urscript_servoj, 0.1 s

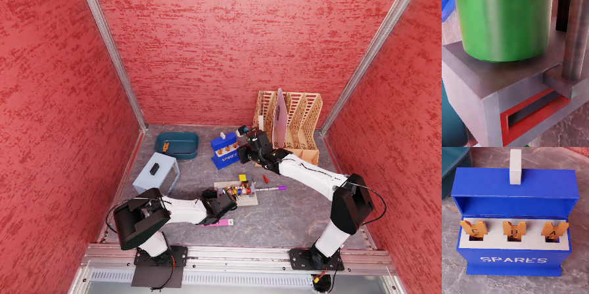R joints 38 100 77 -15 6 5, 405 -5 198, 68 40 -62, 51 -86 1, 10. L joints -58 87 33 -12 -48 36, 251 137 57, 77 16 -61, -62 -3 -79, 18. Camera -135 86 872, 63 0 -77, 2 -100 2
servoj([0.6684, 1.7454, 1.3470, -0.2686, 0.0978, 0.0891]) # right
rq_move(227) # right
servoj([-1.0048, 1.5253, 0.5810, -0.2140, -0.8311, 0.6268]) # left
rq_move(203) # left

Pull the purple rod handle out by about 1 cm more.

servoj([0.6087, 1.6597, 1.2322, -0.2693, -0.0071, -0.0875]) # right
rq_move(229) # right
servoj([-1.0211, 1.5511, 0.6121, -0.2374, -0.8388, 0.6099]) # left
rq_move(211) # left
